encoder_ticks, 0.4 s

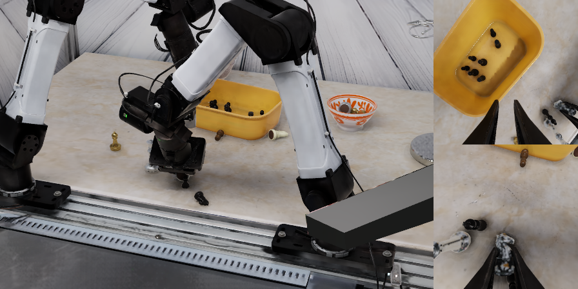R joints 75 110 59 -25 32 65, 181 29 19, 57 7 -82, 12 -99 0, 29. L joints -29 115 93 -51 11 30, 381 60 112, 17 -30 -94, -87 -50 0, 23. Camera -965 -406 731, 84 27 -47, 30 -95 0
2906,3303,2721,1765,2407,2783,29,1718,3353,3104,1470,2174,2387,23

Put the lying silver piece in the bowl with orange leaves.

2754,3171,2657,1785,2322,2570,0,1718,3353,3104,1470,2174,2387,24
